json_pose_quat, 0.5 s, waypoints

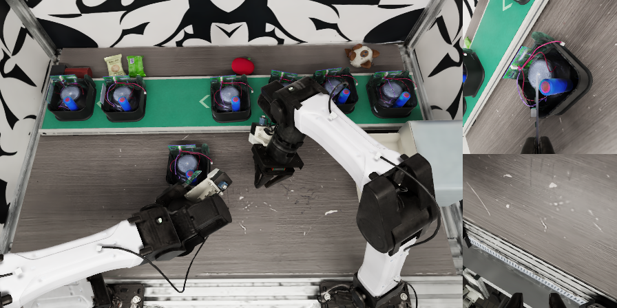R 239 -76 145, -40 34 -85, 16 -89 -43, 17. L 228 100 142, 73 7 -68, -53 -56 -64, 1. Camera -17 -20 881, 41 2 -91, -1 -100 -2
{"right": {"position": [0.239, -0.076, 0.145], "rotation": [0.202, -0.954, -0.125, 0.182], "gripper": 0.017}, "left": {"position": [0.228, 0.100, 0.142], "rotation": [0.217, -0.816, 0.415, -0.338], "gripper": 0.001}}

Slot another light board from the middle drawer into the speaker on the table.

{"left": {"position": [0.273, 0.152, 0.129], "rotation": [0.078, -0.955, 0.159, -0.236], "gripper": 0.000}}
